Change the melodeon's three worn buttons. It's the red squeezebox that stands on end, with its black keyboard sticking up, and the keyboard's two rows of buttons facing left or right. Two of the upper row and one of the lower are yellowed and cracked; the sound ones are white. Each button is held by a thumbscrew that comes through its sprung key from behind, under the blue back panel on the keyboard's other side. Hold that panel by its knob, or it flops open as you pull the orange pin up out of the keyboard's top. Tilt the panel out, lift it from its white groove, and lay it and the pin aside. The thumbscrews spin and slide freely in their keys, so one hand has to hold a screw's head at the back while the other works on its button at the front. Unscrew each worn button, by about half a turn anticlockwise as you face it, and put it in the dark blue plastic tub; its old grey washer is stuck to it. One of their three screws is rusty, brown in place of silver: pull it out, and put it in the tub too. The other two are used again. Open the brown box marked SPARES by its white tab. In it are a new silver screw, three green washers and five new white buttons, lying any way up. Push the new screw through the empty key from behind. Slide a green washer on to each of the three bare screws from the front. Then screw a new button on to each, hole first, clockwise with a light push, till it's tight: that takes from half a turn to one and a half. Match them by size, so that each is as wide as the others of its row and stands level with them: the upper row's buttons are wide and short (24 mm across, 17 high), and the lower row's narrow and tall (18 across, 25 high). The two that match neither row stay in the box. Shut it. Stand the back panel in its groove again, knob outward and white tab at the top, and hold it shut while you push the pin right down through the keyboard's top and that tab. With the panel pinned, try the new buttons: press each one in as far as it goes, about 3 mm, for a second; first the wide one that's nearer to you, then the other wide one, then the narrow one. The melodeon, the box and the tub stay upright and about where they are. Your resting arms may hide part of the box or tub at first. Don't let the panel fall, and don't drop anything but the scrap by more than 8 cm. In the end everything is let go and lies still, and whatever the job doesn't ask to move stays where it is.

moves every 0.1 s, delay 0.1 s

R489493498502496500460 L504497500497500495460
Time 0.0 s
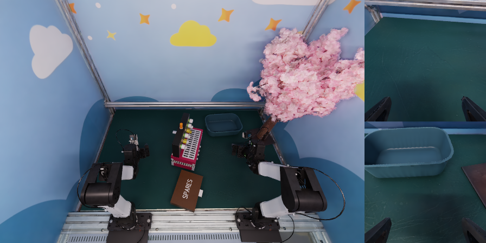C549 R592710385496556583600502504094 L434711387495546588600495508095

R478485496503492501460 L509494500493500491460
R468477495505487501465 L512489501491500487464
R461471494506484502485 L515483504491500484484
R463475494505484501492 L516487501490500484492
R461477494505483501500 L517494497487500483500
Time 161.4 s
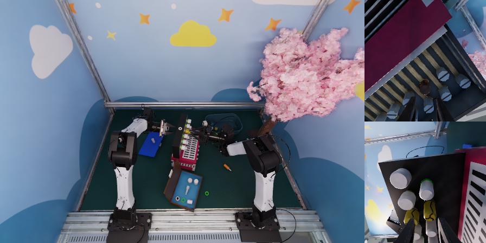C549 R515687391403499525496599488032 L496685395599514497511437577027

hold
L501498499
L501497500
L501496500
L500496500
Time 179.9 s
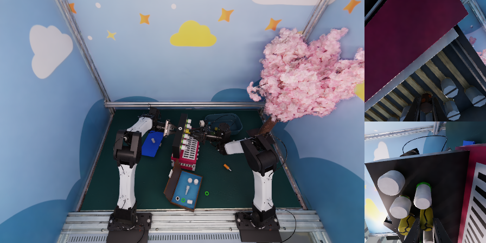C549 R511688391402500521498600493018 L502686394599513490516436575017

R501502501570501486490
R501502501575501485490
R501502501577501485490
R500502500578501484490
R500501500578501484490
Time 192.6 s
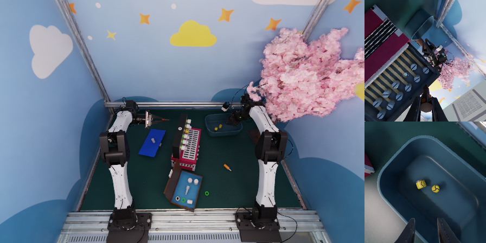C549 R577699423460586533569504573021 L473675409596521517502430572016

R512480493509512502500 L484492514504493515500
R515473491512514503500 L490489506505493518500
R513471494511512502500 L495495501503494515500
R514467493513514503500 L503480495508496516500
R514469492514516503500 L509472490512497518500
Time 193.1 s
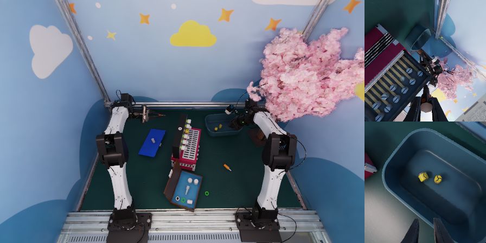C549 R580698416461583539576504565021 L469670412591533525508426567016

R513477488510515503500 L512479491510498516500
R515474487511517504500 L517483488510499516500
R516472487513519505500 L519489488509499517500
R515477485511517505500 L515497492507499516500
R515475484512519506500 L519494491510500517500
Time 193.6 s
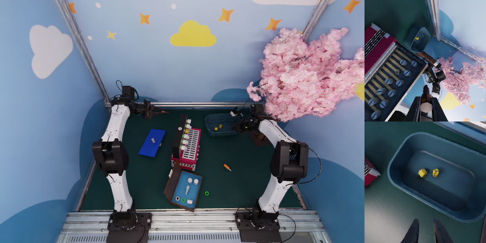C549 R583695405464578551586507551021 L477657405585544530523419554016

R515475484513521507500 L521492490512500519500
R513480484511519506500 L518494491511500517500
R513479482511520508500 L522494490512501518500
R512479481511522509500 L523496491513502519500
R512483482509519508500 L517501496511501517500
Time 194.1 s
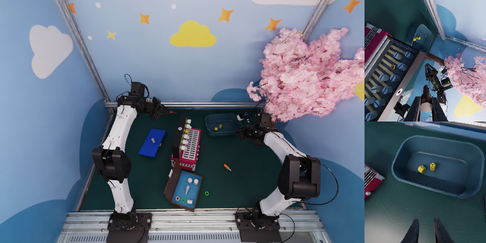C549 R585693396467572561593511536021 L487651399579552533537418543016

R509483479509520509500 L522499496513502518500
R508485477509522510500 L524495496517502519500
R507490480507519508500 L517494499515501516500
R504491478506520509500 L521493500517503516500
R499493477505520509500 L522494504518503516500
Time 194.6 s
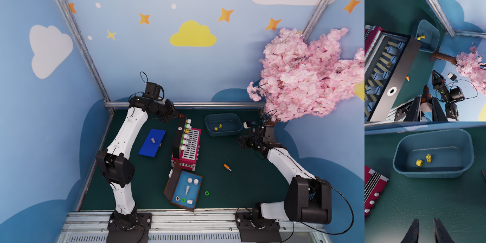C549 R586692384474567569596522515021 L500650393571562534555421529016

R498497476504518508500 L517498506516502515500
R495498475502518508500 L520502507515503515500
R493501475500519508500 L520505509516503516500
R491505472499518508500 L521506512516502516500
R490508469496518507500 L523513514515503516500
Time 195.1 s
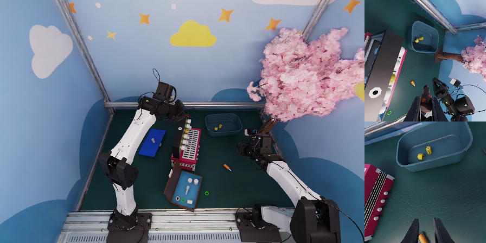C549 R579695371477567571595532500021 L509647390564565540567427512016

R490511468494518505500 L523517518515503515500
R487515467492518504500 L523520521515503515500
R495513475493516503500 L517516522513501512500
R496514475492516501500 L519515523514502512500
R494513474491515499500 L521514524515502512500
